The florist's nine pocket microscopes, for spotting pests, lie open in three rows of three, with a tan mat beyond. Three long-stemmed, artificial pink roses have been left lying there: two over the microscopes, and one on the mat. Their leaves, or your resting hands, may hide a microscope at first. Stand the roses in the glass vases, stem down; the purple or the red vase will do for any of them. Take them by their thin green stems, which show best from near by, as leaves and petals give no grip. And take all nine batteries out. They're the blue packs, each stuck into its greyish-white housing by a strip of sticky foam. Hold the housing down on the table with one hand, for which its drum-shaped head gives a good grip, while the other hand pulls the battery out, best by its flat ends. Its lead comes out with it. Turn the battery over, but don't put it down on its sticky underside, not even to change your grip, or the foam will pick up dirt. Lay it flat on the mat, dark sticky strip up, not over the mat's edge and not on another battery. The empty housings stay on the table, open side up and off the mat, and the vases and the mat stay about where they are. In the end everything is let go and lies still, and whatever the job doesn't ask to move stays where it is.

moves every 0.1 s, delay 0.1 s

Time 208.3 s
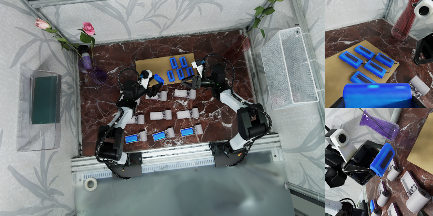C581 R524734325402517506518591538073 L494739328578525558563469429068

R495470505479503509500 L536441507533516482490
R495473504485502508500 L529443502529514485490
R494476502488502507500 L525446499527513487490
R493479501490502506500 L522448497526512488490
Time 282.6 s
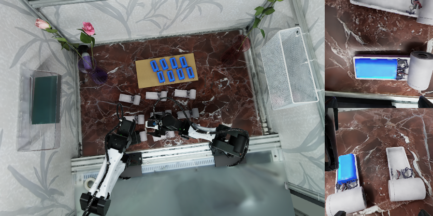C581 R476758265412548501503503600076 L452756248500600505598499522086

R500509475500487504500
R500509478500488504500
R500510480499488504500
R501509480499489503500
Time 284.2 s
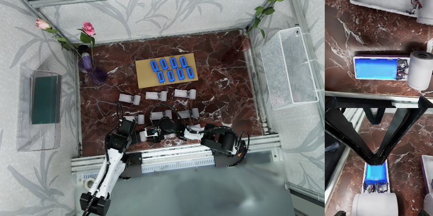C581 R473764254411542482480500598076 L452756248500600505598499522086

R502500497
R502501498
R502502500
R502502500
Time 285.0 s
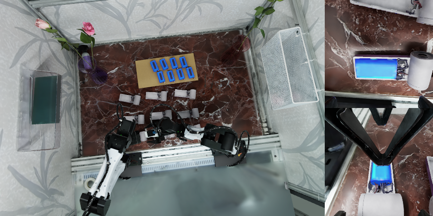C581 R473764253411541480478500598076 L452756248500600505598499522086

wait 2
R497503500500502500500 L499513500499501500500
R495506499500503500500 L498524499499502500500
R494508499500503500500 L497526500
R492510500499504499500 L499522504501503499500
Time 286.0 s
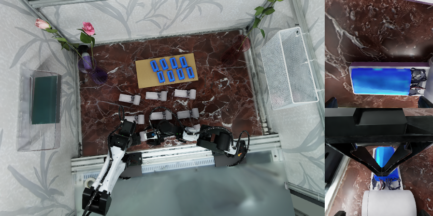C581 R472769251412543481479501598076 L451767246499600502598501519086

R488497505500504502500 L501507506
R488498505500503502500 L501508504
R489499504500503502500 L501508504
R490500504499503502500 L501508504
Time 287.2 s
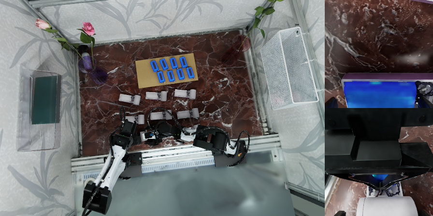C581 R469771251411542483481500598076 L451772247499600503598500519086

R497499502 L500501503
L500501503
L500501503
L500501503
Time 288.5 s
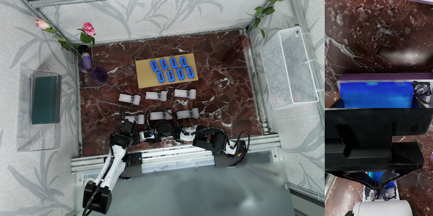C581 R468770252410542484483500599056 L452772247501600503598498518068

L498487502
L497479502
L496471503
L492459503
R503505500 L489451503
R505508499499500496490 L492460502
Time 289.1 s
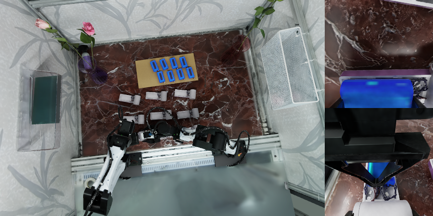C581 R467769252409539485483499599056 L450766247500600504598499519068

R504505499 L500467510505505497490
R502501499 L508472516507510495490
L510473519508509494490
R502500500500500501519 L516473530512510492490
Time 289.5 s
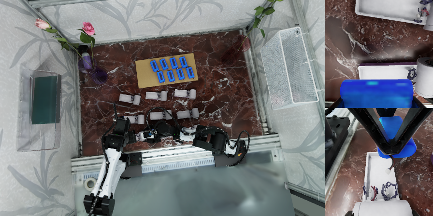C581 R468770252411542485483501599056 L449757251502600509599497516068

R502500499500500501519 L521476535514510491490
R501499500500500501517 L521480533513509492490
R506485502 L524477539515510490490
R512473504 L527475543517511489490
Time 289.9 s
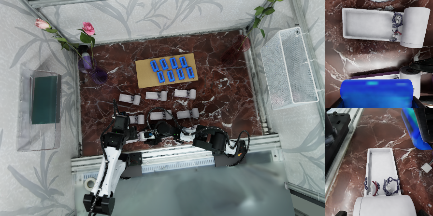C581 R469771252411543484483501599074 L452754258508598516599491509068

R513470504 L525475540516510490490
R515465511497500503500 L526474541518511490490
R520469519494502502500 L527472543519512489490
R524479519492502500500 L526473541518511490490
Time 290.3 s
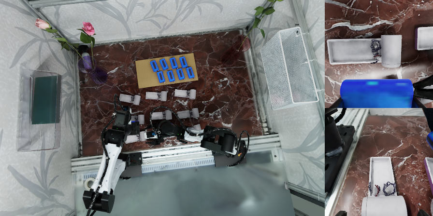C581 R473762253410540485484501599074 L457751267516595526599483500068

R524482522489503500500 L527471542519511489490
R523483524486502501500 L527470542519511489490
R525484528483503501500 L528468543520512489490
R526483530482503502500 L529467545520512489490
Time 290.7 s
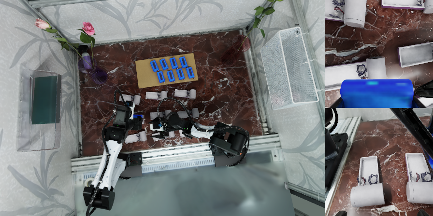C581 R480757262408538486489511599074 L462749276525591534597477491068

R525482528481503502500 L529465546521512488490
R525481526481502503500 L530465546521512488490
R525481526481502503500 L530463546522512488490
R526482526481502503500 L530462546522512488490
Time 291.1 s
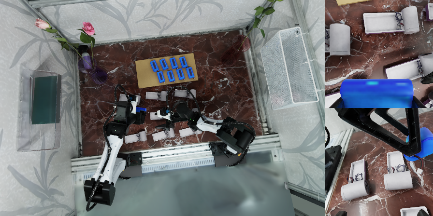C581 R488752275406533487496527596074 L468747286534584541594472480068

R525482525481502502500 L530460546522512488490
R525481525481502503500 L530459546523513488490
R524480526481502503500 L530458546523513488490
R523478528482502504500 L530458545524513488490
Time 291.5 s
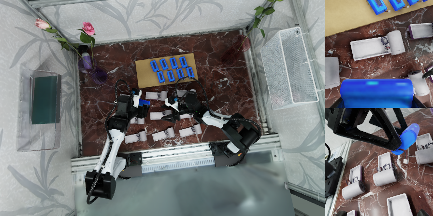C581 R497749285405528488502544590074 L473744296544576547590468470068

R522476530482502504500 L530456545524513488490
R521473531483502505500 L530455545524513488490
R521474531483502504500 L530454545524513488490
R522475531482502504500 L530453544525513488490
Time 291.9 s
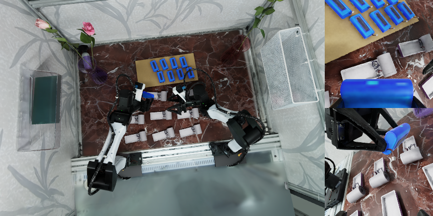C581 R504745295403524490506558582074 L478742304552568551585465460068

R522477531482502504500 L529453543525513488490
R523479530481502504500 L529453541525513488490
R523481530481502503500 L529453538525513488490
R523484531480503503500 L529453534525514488490
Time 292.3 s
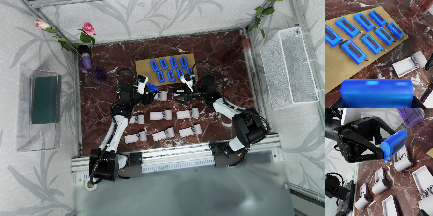C581 R512738306402518493507570571074 L484739315561557555579464450068

R522487532479503502500 L529454530525514488490
R522488533476504502500 L532454528527515487490
R521486534474504503500 L535454526529516486490
R514490523480503502500 L530456520526514489490
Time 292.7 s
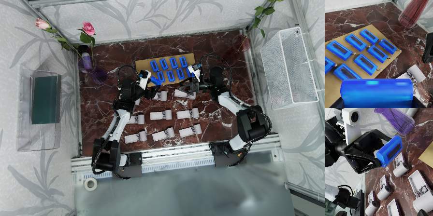C581 R521732318401513497509583556074 L490736324571543556570466438068

R508491517479503503500 L531455517526514488490
R503491513477504503500 L532453515528515487490
R500489514475506504500 L536455514530516485490
R497488513476507504500 L536459511529517485490
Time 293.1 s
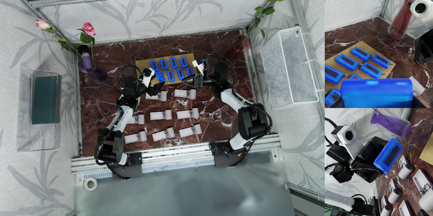C581 R524730323401511500510592538074 L495735328578531555563470428068

R497490512482506504500 L529459507526514487490
R497492511484507503500 L525456504525513488490
R496495510486507502500 L522455502524511489490
R495497508487507502500 L522458502523511490490
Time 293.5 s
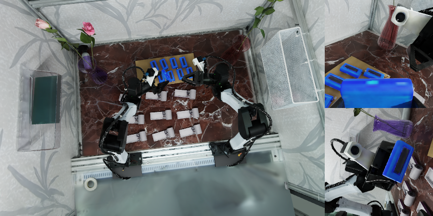C581 R524726326400507503507598517074 L503734331586514550552476418068

R494498506488506502500 L521464500520510491490
R495499504491505501500 L517468500517509493490
R495498504490505501500 L513470499514507494490
R494496504488506502500 L510471499512506495490
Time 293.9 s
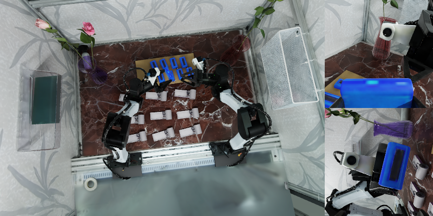C581 R522725326400506506507600504074 L506731331589504546546482413068

R492494503486507502500 L508472498511505496490
R494494503490506502500 L508475499510505497490
R496493503495505501500 L508477499509504497490
R499492503500504501500 L507481499507503498490
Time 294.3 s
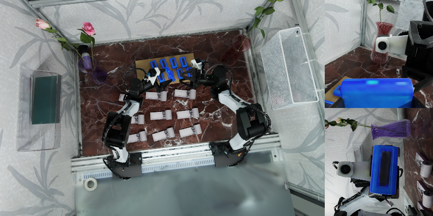C581 R520726326401507509506599491074 L507729331590501545544484412068

R500491502502503501500 L504489498504502499490
R499491501503502501500 L502496499
R499490501503502501500
R499491501503501501500
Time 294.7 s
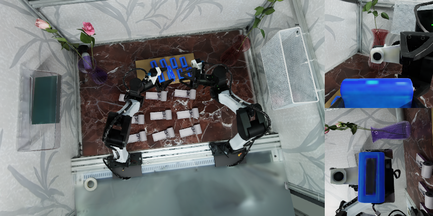C581 R520726327401507511505599488074 L509725331591497542541489409068

R500494501
R500498501
hold
hold
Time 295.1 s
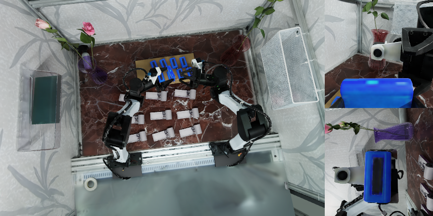C581 R520724327401506512505599490074 L509724331591496541541489409068

R491498506500500498492
R485497510499500497492
R483496512499500496500
R483501511499500496493
R486510509497501496493
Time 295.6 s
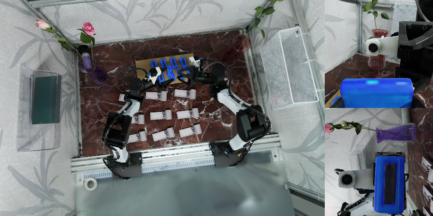C581 R516720329401506512505600492065 L509725331591497541541489409068

R486514508496501496500
R490516508496500497500
R491515508497500497495
R489514506498500498495
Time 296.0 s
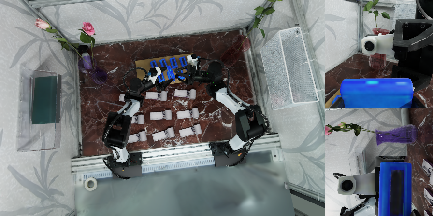C581 R513720330401508512507599491059 L509725331591497542542488410068

R488512505
R486511505
R487510505
R491508505
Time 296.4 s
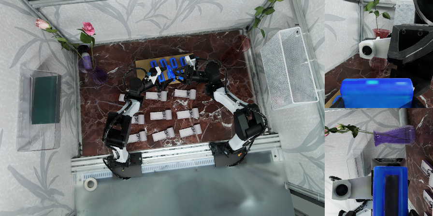C581 R511721330401509513508599490055 L509725332590497542542488410068

R495508506
R497508506
R497508506
R497508506499500499460
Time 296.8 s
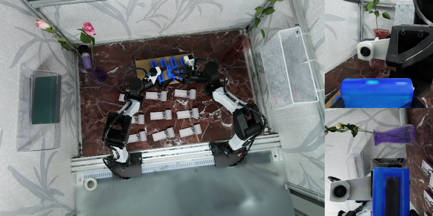C581 R509721330401509512508599490055 L509725332590497542542489410068

R497508506499500499460
R497502505500499500464 L500503498
R498501504501500499464 L501502497
R499501503501500499464 L502502496
